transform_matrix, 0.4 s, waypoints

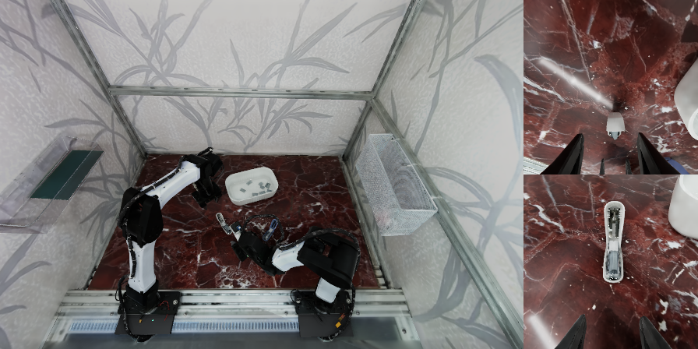R 224 10 39, 60 54 -59, 67 -74 0, 47. L 349 130 107, -4 -3 -100, 65 -76 0, 50. Camera -130 -64 901, 63 -2 -78, -1 -100 3
right matrix: 0.438 0.673 0.597 0.224 0.403 -0.740 0.539 0.010 0.804 0.004 -0.595 0.039; gripper: 0.047
left matrix: 0.762 0.647 -0.044 0.349 0.646 -0.763 -0.034 0.130 -0.056 -0.003 -0.998 0.107; gripper: 0.050

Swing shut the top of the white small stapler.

right matrix: 0.390 0.654 0.648 0.234 0.338 -0.756 0.561 0.018 0.857 0.000 -0.516 0.042; gripper: 0.048
left matrix: 0.748 0.659 -0.086 0.345 0.657 -0.752 -0.051 0.117 -0.098 -0.018 -0.995 0.096
